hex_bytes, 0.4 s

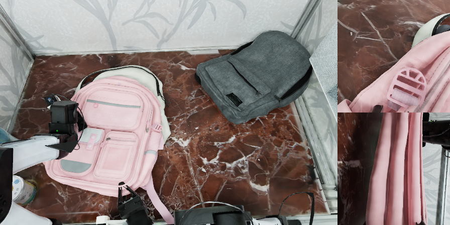R -148 725 140, -48 13 87, -8 -99 11, 41. L -373 740 386, -37 66 66, 85 -5 52, 20. Camera 789, -2 87 48, 100 2 0

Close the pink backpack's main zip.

7FC8137FC7EB7DE817FE7809802801805815801F4C
